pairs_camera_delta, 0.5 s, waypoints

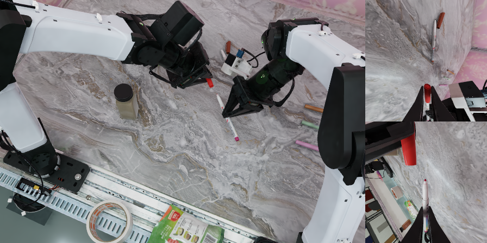R 107 -20 706, -60 54 59, 74 8 67, 9. L 58 -111 739, 61 19 77, 74 -49 -46, 12. Camera 703, 0 -44 -90

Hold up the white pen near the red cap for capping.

R: position x=-4 y=-8 z=-8 rotation rx=+0.8 ry=-0.8 rz=+1.3 grip=-9 | L: position x=+2 y=-5 z=-3 rotation rx=+0.6 ry=+0.5 rz=-0.8 grip=-12
